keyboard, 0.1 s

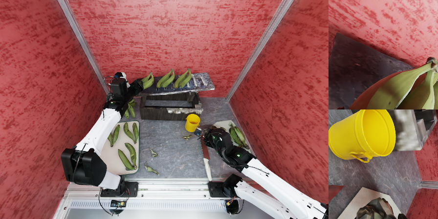R 272 611 328, -1 54 84, 37 -78 50, 26. L -159 437 549, 24 23 94, 77 -64 -4, 60. Camera 797, 1 77 63, 100 -1 0

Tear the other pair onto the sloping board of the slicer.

R> d6 f10 w2 i1 e3 l2 x11 L> d2 f7 w13 k1 q2 j1 x10
